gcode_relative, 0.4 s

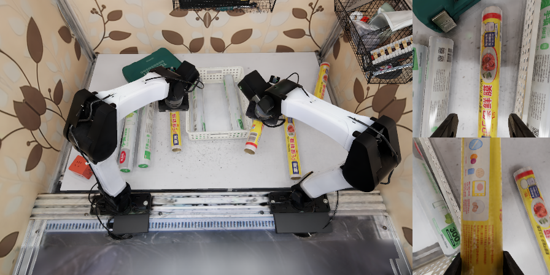R 277 -185 150, 45 -17 -88, -38 -92 -2, 39. L 338 134 125, 40 16 -90, 11 -99 -12, 56. Camera -194 17 839, 48 -1 -88, -1 -100 0

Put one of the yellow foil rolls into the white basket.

T1 G91 G1 X75.8 Y68.1 Z-11.8 A-0.1 B0.3 C13.3 S27.5
T2 G91 G1 X3.2 Y9.8 Z-2.5 A-1.0 B-0.3 C0.4 S55.8
